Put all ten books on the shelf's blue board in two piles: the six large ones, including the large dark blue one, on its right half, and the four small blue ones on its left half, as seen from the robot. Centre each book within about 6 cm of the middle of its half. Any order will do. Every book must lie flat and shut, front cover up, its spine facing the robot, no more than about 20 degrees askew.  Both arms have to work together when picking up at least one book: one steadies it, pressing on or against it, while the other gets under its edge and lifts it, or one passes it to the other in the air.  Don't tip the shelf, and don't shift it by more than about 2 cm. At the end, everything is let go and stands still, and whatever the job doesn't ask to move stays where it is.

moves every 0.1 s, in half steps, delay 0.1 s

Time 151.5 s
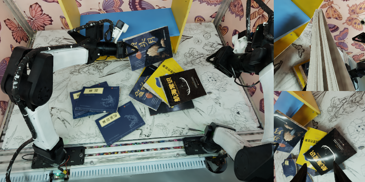C561 R565625350468570564576559474047 L500637374595524520530434432013

R425476516530516556500 L509414459468498466490
R427472517530516554506 L509412459468498466490
R429470517530518554500 L507414460470498466490
R433468517530520554505 L505414462470496466490
R438466519530524552500 L505416464470494466490
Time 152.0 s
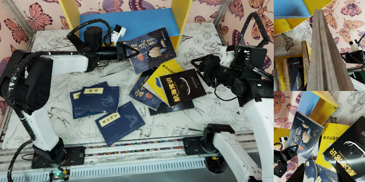C561 R549626347454548575552583479056 L501635369596516521524412458013

R444466522530528554500 L505416464470494468490
R448462524532532555500 L504416468472492468490
R456456525534534553500 L500416472474490470490
R466450528532534551500 L498420476480490472490
R480444529531534546500 L498422480486492475490
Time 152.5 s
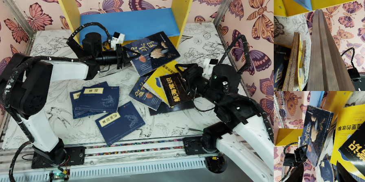C561 R534630346450529581528594483057 L502632364597511524514402487013

R496442528527530536500 L497426486496494480490
R498448524524526532500 L497430486499496480490
R497456520522520530500 L497432486503496482490
R489466513520516526500 L497434484505496482490
R489470509518514523500 L497432484505496484490
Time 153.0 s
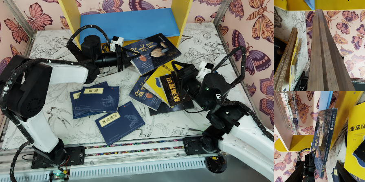C561 R532627348455516588513598489057 L502631363596509526509400501013

R489466507518512523500 L497430484507496484490
R491466507518512525500 L497430486507496484490
R491468507516512523500 L497432486509498485490
R496468506515510519500 L497434486513498487490
R502466506513508517500 L495436488515500487490
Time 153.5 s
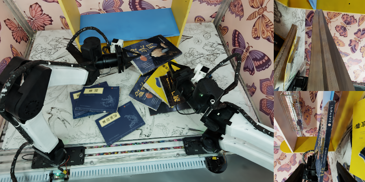C561 R528627348458509590506600493057 L502630362596508528506401509013

R506468504511508515500 L495436490519500489490
R504474502509506511500 L495436490519500489490
R502480502507504509500 L495438490521500490490
R500484502506502506500 L497442492519500489490
R500488502506502506500 L498462494515500493490
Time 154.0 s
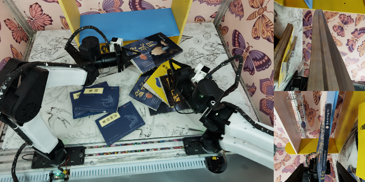C561 R529624349460504592500600496057 L502624361596503529502400504013

R500492500 L500486498506500496490
R500496500
R500496500 L500508500
L500508500
L502508500
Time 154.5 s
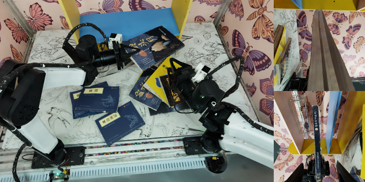C561 R529622349461501592498600498057 L502621361596500529500400501013

L502506500
L500506500
L500506502
L500506502
L500504502
L500504502
R491500515 L500504502
R483500533 L500504502
R481494543500500500491 L500504502
R481472543506498504491 L500504502
R479446535511496511494 L500504502
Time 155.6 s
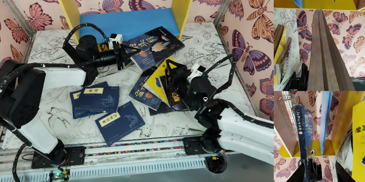C561 R527630353463510592505600492052 L502622360596500528500400501013

R484440523515496513500 L500504502
R485440519515496513493 L500504500
R487438519515496513494 L500504500
R486440523515496513500 L500504498
R486442523513498513500 L502504498
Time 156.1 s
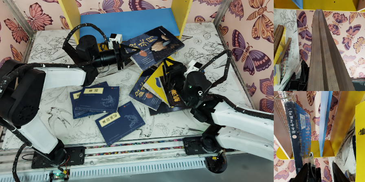C561 R525630358462511592505599490042 L502622361596500529500400501013

R486440523515498513500 L502504498
R486436523515498513500 L500504498
R489434519517498513476 L502504498
R491432513517498513476 L502504496
R493440510515498513487
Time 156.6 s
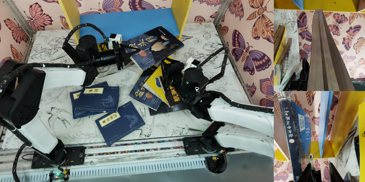C561 R524630360462510592504599491025 L502622361596500529500400502013

R495450508513498511500
R495450508513498511500
R495450508513498511500
R495450508513498511481
R498452506513500509482
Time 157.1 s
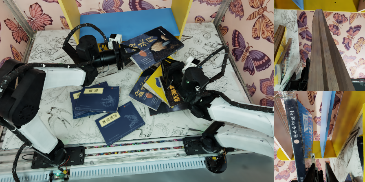C561 R523628360461509592503600492012 L502622361596500529500400501013

R498466504510500507495
R500476500508500505500 L502506496
R500476500506500504500 L502506498
R500478500506500504500 L502506498
R498478500506500504500 L502506498
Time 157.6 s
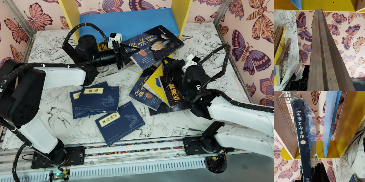C561 R523625361461506592502600494000 L502621361596499529499400500013

R498482500506500504500 L502508496
R498484500504500504500 L500510496
R500484500 L500510496
R500484500 L500510496
R500484500 L500510496
R500484500 L500510496
R502486500 L500510496
R502486500 L500512496
R502488500 L500512496
R500490500 L502514496
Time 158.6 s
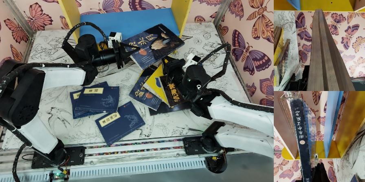C561 R523624361461505592501600495000 L502620361596498530499400499013

R502492500 L502514496496502504490
R502492500 L502514498496502504490
R502492500 L502514498496502504490
R500492502 L500514498496502504490
R500492502 L500514498
R500492500 L500512498
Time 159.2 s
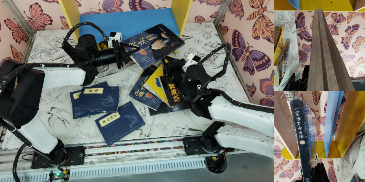C561 R523624361461505592501600495000 L502620361596499529499400499013

R500492500 L500512498
R500492500 L500514498
R500492502 L500512498
R500492500 L500512498
R507494484 L500512498
R512498471 L500514498
R519502461 L500516498
R516512469 L498524504494498504490
R518524473 L495536512490494505490
R516528477 L491540519487490507490
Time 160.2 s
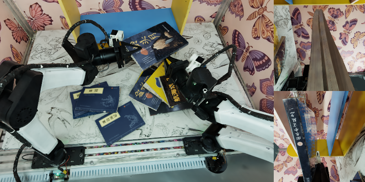C561 R524620357460502592499600498000 L503616358597496524497400495013

R518528475 L490542521487490507490
R516530477 L490540521487490507490
R514530479 L490540523487488507490
R512532479 L488540525487488507490
R512532479 L488540525489486507490
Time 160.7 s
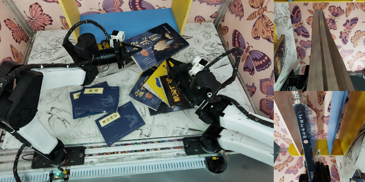C561 R526619353460501592498600498000 L504616357597496522497400496013

R509530485 L486540529489484507490
R507530490 L485540533487484507490
R504530494498500496540 L483540535487482507490
R504530494498500496540 L483540533489482507490
R504524494500500498540 L483540533489482507490
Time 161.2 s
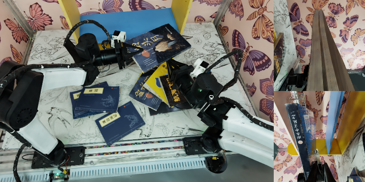C561 R527621351460504592501600496025 L504615356598495521496400495013

R502508496504500502528 L483550533485484509490
R502502496504500504521 L483550535485482509490
R502488498506500506508 L483550533485484509490
R500482498508500507500 L483550533485484509490
R500482498508500507500 L483550533485484509490
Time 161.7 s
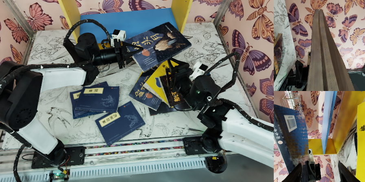C561 R528625351461508592503600493064 L504615356598494521495400494013

R500482500508500507500 L483550533485484509490
R500482500508500507500 L483550535485482509490
R500480502508500507500 L483548535485482509490
R500478502508500507500 L483548535487482509490
R500476502508500507500 L483548535487482509490
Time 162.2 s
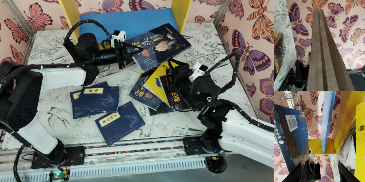C561 R528626351461508592503600493064 L504615356598495520496400495013

R500476502508500507500 L483546535487482507490
R500476502508500507500 L483546535487482507490
R500476502507500509500 L483546535487482507490
R498476502507500509500 L483546535487482509490
R498476500508500507500 L483548535487482509490
R498476500508500507500 L483548535487482509490
R500476502508500507500 L483546535487482507490
R500476502507500509500 L483546535487482507490
R500476502507500509500 L483546535487482507490
R498494500507500509500 L483548535487482509490
R498512500507500509500 L483548535487482509490
R500528500508500507500 L483546535487482509490
R500540500508500507500 L483542533489482507490
R502542498506500506500 L486532531494484506490
R502538494506500506500 L486514529498486502490
R509520483508500507500 L488496525502486498490
